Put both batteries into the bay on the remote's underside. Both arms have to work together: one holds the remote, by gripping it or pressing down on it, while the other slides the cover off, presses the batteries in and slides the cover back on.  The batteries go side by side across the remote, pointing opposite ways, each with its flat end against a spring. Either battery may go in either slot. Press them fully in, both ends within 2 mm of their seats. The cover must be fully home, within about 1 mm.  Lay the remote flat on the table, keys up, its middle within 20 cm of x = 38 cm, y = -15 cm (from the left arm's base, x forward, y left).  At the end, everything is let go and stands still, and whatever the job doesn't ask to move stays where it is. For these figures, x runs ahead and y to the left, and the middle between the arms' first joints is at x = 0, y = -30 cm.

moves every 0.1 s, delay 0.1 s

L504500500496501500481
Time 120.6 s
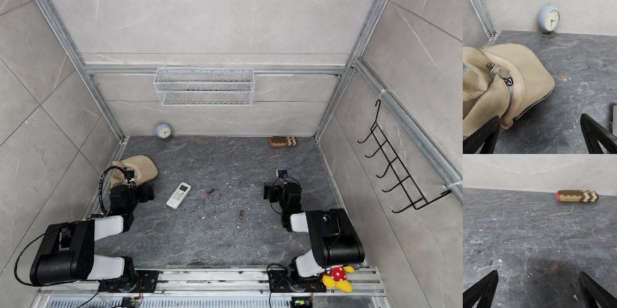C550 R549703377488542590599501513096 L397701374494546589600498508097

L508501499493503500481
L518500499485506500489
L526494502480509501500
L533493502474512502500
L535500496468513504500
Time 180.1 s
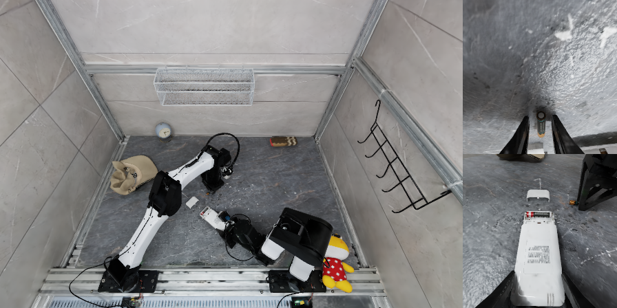C550 R488717333434550556564498577053 L475721376489599491564500423027

L504502504502499498500
L504502504
L504502504
L504502504
L504502504
L504502504
L504502504
L504502504
L504502504
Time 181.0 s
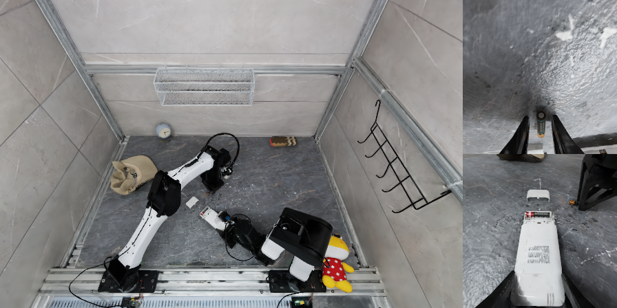C550 R488717333434550556564498577053 L475721376490599491565500424027

L503502503
hold
L499502498
L498502498
L498502497
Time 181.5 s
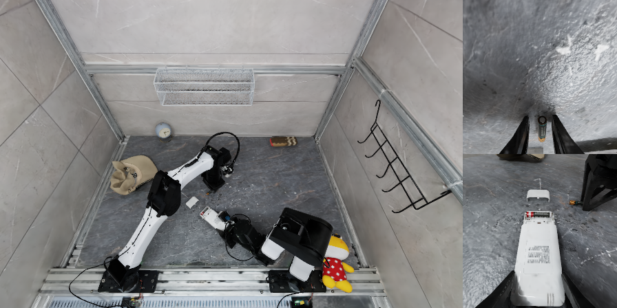C550 R488717333434550556564498577053 L476721378492599494565501424027

L498502497
L497501496
L497501496
L497501496
L497501496
L497499496
L498498496
L498498496
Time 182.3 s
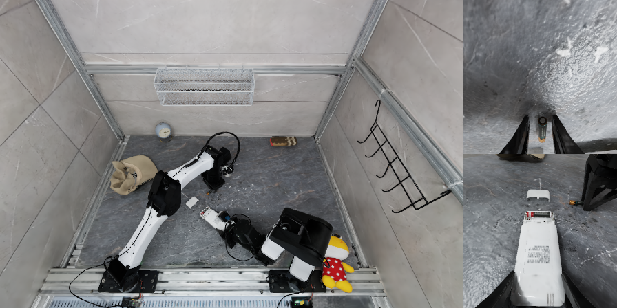C550 R488717333434550556564498577053 L476721378492600494565501424027

L498497497
L498499496
L498501496
L497501495
L497502494
L496502494
L497502494
L497502494
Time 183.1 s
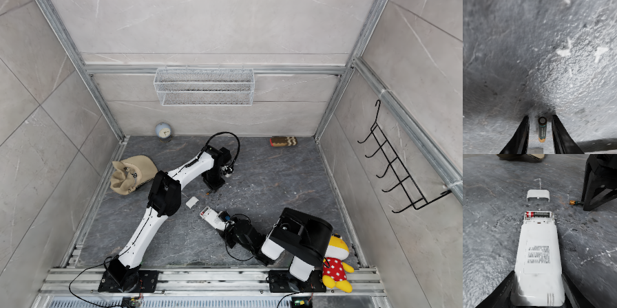C550 R488717333434550556564498577053 L476721378492599494565501424027

L496502494
L496502494
L497502494
L497502494
L497502494
L496502494
L497502494
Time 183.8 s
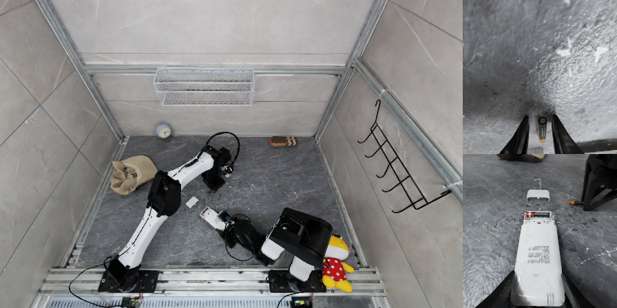C550 R488717333434550556564498577053 L476721378492600494565501424028

L497502494
L497502495
L497502494
L497502495
L497501495
L497500495
L498498496
L498498497
L499498497
L498499496
L498501495
L498502495
L497503495
L497503495
L497503495
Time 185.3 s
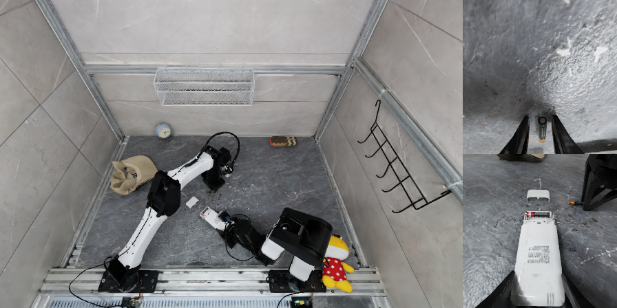C550 R488717333434550556564498577053 L476721378493600495565501424028

L497503495
L497503495
L497503495
L497503495
L497503495
L497502495
L497503495
L497503495
L497503495
L497503495
L497503495
R501496500 L497503495498500501479
R501492500500500501490 L497503495498500501479
R500483501501499501490 L497503496499500502489
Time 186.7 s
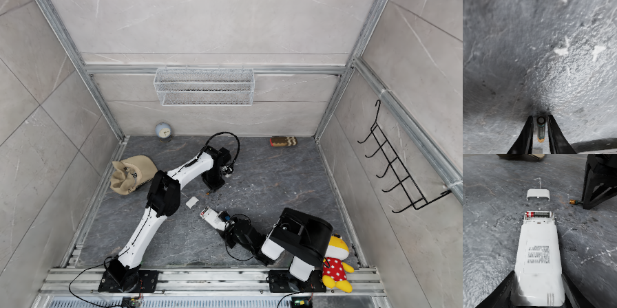C550 R488718333435551556564498577053 L476721378493600494565500424014

R500476502502497500490 L498501497
R500479504502492494490 L498502497
R501487504501486487490 L498502497
R504501505498480480490 L496496495
R506510501496475476490 L495490494
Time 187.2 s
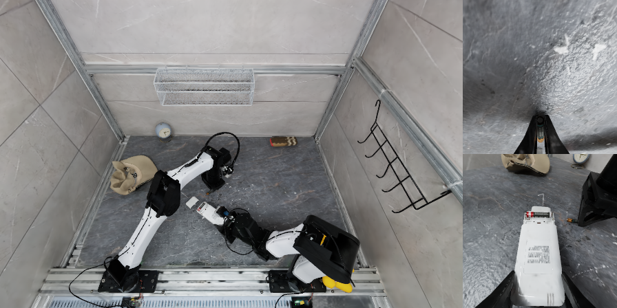C550 R486707336431549553558494581053 L476721378493600494565500424009

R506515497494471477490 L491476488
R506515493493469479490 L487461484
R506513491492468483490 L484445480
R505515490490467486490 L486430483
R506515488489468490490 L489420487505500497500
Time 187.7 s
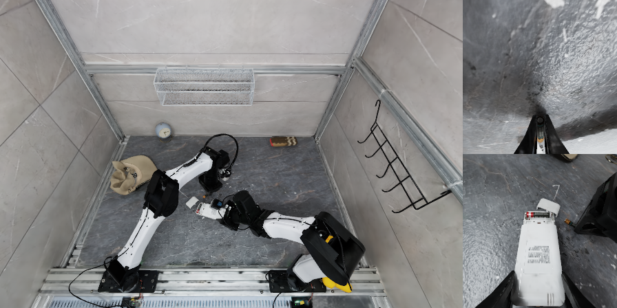C550 R486707341432566532530485594053 L472718372488599488565499424009

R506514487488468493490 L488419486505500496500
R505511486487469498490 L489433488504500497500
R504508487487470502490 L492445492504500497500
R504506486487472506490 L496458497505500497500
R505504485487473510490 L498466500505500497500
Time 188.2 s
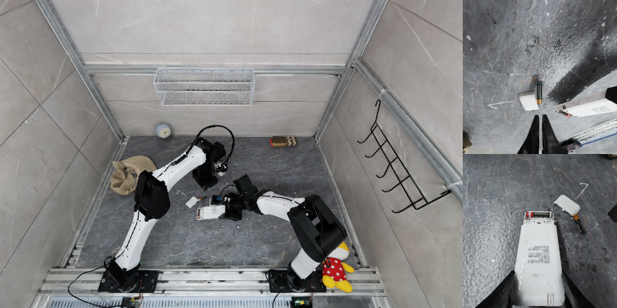C550 R487709345430571504497491600053 L469701367488599488565499424005

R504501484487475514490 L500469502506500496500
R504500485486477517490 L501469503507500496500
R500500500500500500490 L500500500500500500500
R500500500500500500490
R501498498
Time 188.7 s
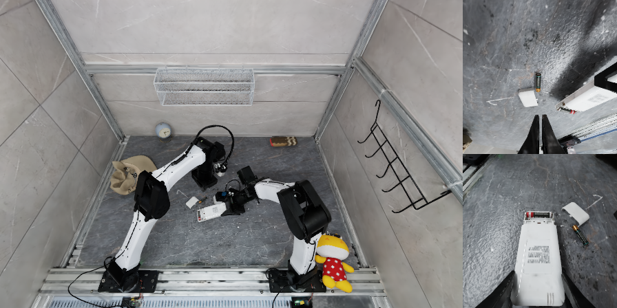C550 R487710348425565488479493597053 L468700366487598487565498424004

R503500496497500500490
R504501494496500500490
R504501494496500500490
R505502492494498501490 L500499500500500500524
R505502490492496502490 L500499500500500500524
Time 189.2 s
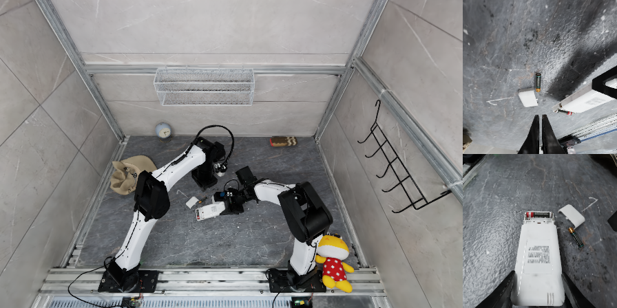C550 R486710348425565490479491597053 L468700366487598487565498424009

R506502485488492507490 L500499500500500500514
R506502481484488513490
R506507477482487515490 L500503500
R506508474482488516490 L500507500
R503511476485491512490 L501517501500501501500
